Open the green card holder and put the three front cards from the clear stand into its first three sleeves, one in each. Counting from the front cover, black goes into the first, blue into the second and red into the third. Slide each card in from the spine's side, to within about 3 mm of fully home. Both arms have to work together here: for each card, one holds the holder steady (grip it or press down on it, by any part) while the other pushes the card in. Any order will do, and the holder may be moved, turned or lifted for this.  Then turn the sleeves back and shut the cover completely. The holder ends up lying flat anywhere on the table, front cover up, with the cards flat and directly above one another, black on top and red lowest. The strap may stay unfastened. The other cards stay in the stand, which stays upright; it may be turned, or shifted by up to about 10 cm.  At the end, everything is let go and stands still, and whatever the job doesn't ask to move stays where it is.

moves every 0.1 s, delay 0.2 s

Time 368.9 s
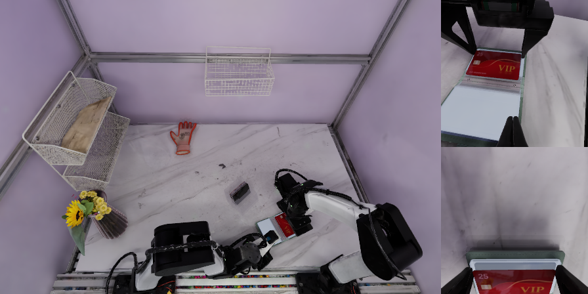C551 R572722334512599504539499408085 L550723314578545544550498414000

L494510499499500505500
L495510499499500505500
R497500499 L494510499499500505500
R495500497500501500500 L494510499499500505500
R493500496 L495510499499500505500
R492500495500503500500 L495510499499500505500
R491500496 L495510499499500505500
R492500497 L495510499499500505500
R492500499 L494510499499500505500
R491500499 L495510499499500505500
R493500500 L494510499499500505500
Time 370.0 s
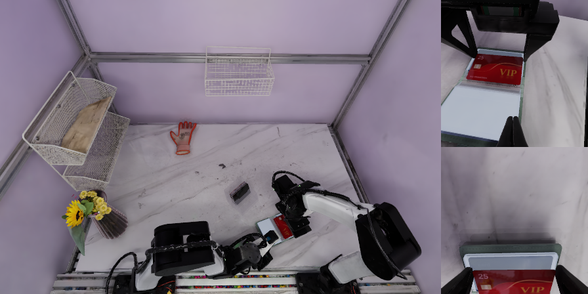C551 R570722332513599502538497407085 L550723314578545544550498414000

R494500501 L494510499499500505500
R495500502 L494510499499500505500
R495500502 L495510499499500505500
R495500502 L494510499499500505500
R496500502 L494510499499500505500
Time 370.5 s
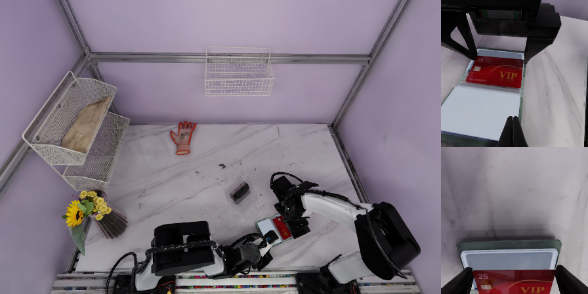C551 R569723332513599502537497407085 L550723314578545544550498414000

R497500502 L495510499499500505500
R498499503 L495510499499500505500
R498499503 L495510499499500505500
R498499503 L494510499499500505500
R498499503 L494510499499500505500
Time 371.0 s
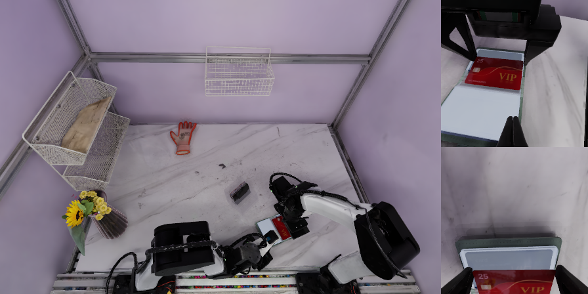C551 R569723332513599502536497407085 L550723314578545544550498414000

R498499503 L495510499499500505500
R498499503 L494510499499500505500
R499499503 L495510499499500505500
R499499502 L495510499499500505500
R499499502 L494510499499500505500
R499500502 L495510499499500505500
R499499502 L495510499499500505500
R499499502 L494510499499500505500
L494510499499500505500
L495510499499500505500
L495510499499500505500
R499499500500500501500 L495510499499500505500
R498500500 L494510499499500505500
R498500499 L494510499499500505500
L495510499499500505500
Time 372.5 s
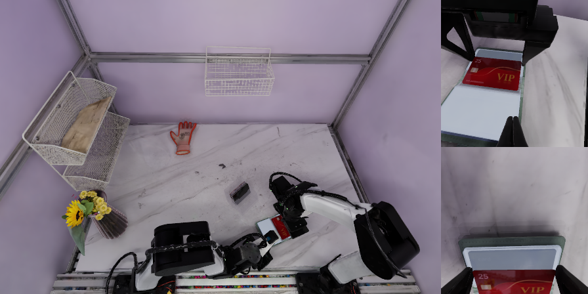C551 R568723332512599503536498407085 L550723314578545544550498414000

L494510499499500505500
L495510499499500505500
L494510499499500505500
L495510499499500505500
L495510499499500505500
L494510499499500505500
L495510499499500505500
L495510499499500505500
L494510499499500505500
L494510499499500505500
L495510499499500505500
R500499500499500501500 L495510499499500505500
R500499500499500502500 L494510499499500505500
L495510499499500505500
L495510499499500505500
L494510499499500505500
L495510499499500505500
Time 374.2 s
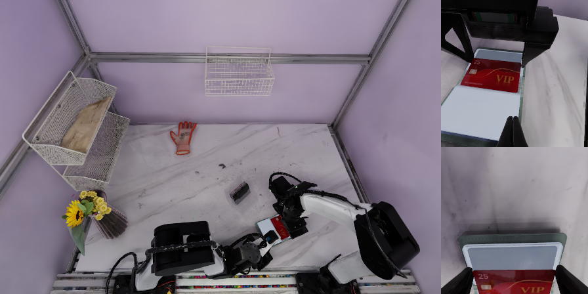C551 R567723332511599503536498407085 L550723314578545544550498414000

L495510499499500505500
L494510499499500505500
L495510499499500505500
L494510499499500505500
L495510499499500505500
L495510499499500505500
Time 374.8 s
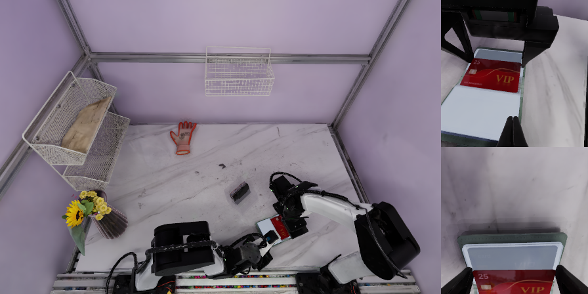C551 R567723332510599502537498407085 L550723314578545544550498414000

L494510499499500505500
L494510499499500505500
L495510499499500505500
L494510499499500505500
R500500500 L494510499499500505500
L495510499499500505500
L494510499499500505500
L494510499499500505500
L495510499499500505500
L495510499499500505500
L494510499499500505500
L494510499499500505500
L495510499499500505500
L495510499499500505500
L495510499499500505500
L494510499499500505500
L495510499499500505500
L494510499499500505500
R499500500 L494510499499500505500
R497500499 L495510499499500505500
R496500499 L494510499499500505500
R496500499 L495510499499500505500
R496500499 L495510499499500505500
R496501499 L494510499499500505500
R497501499 L494510499499500505500
R497501500 L494510499499500505500
R497501500 L494510499499500505500
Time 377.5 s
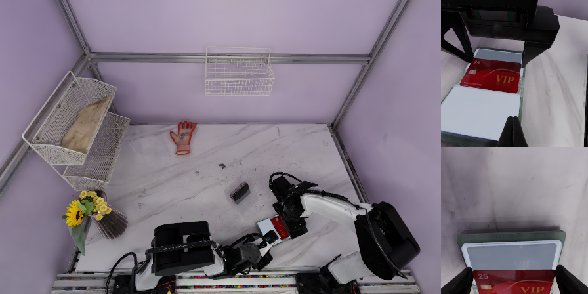C551 R567722332510599502536498407085 L550723314578545544550498414000

R497501500 L495510499499500505500
R497501500 L494510499499500505500
R498501500 L495510499499500505500
R498501500 L494510499499500505500
R498501500 L494510499499500505500
R498501500 L494510499499500505500
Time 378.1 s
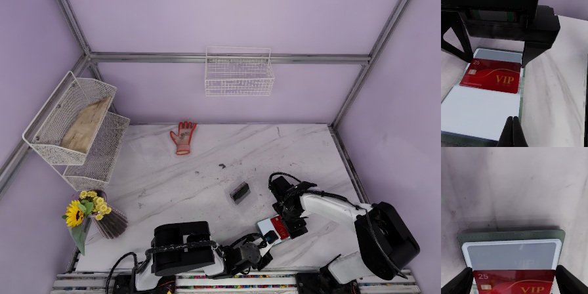C551 R567722332511599502536498407085 L550723314578545544550498414000

R498501500 L494510499499500505500
R498501500 L494510499499500505500
L494510499499500505500
L494510499499500505500
R499501500 L495510499499500505500
R500502501 L494510499499500505500
L494510499499500505500
R500502501 L494510499499500505500
L494510499499500505500
L494510499499500505500
L495510499499500505500
L494510499499500505500
L494510499499500505500
L495510499499500505500
L495510499499500505500
L495510499499500505500
L494510499499500505500
L495510499499500505500
L494510499499500505500
L495510499499500505500
L495510499499500505500
R502501500 L495510499499500505500
R504501501501500500500 L495510499499500505500
R505500501 L495510499499500505500
R506500501502500500500 L495510499499500505500
R505499501 L495510499499500505500
R505499501 L495510499499500505500
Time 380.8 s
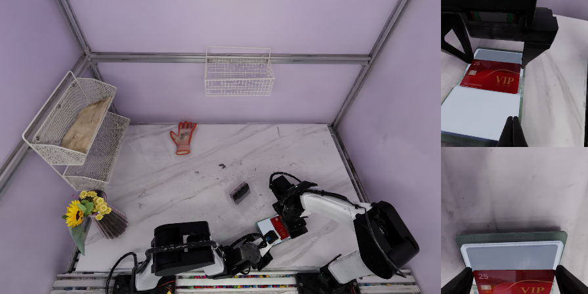C551 R567723332509600501536498407085 L550723314578545545551498414000

R504499501 L495510499499500505500
R504499500 L495510499499500505500
R504499500 L494510499499500505500
R504499500 L495510499499500505500
R504499501 L494510499499500505500
R504499501 L494510499499500505500
R504499501 L495510499499500505500
R504499500 L495510499499500505500
R504499500 L495510499499500505500
R504499500 L495510499499500505500
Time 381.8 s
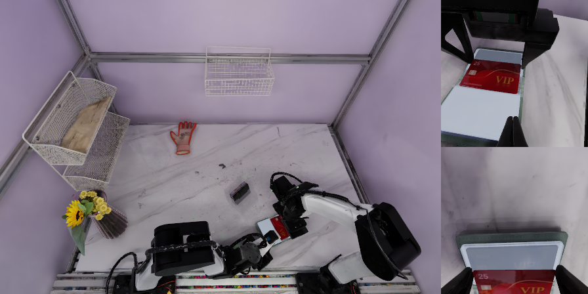C551 R567723332508600502536499407085 L550723314578545544550498414000

R504499500 L494510499499500505500
R503499500 L495510499499500505500
R505499502 L495510499499500505500
R506499503501499497500 L495510499499500505500
R508499504501499497500 L494510499499500505500
R510499505501500497500 L495510499499500505500
R509499505501500497500 L495510499499500505500
